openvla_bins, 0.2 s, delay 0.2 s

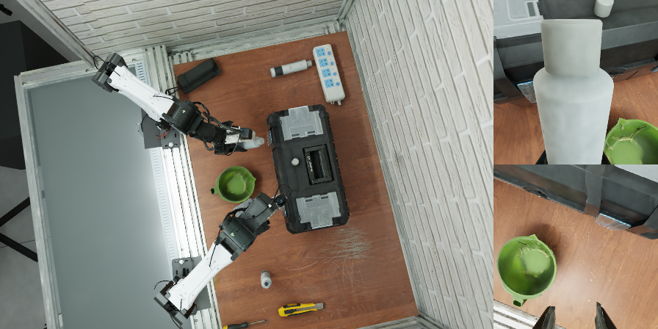R 33 144 1087, 24 -10 97, 53 85 -4, 33. L -11 -65 1157, 75 22 63, -11 97 -21, 31. Camera 1332, -1 -13 -99

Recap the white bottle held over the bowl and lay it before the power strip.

134 121 129 129 130 124 90 134 107 126 128 115 122 0
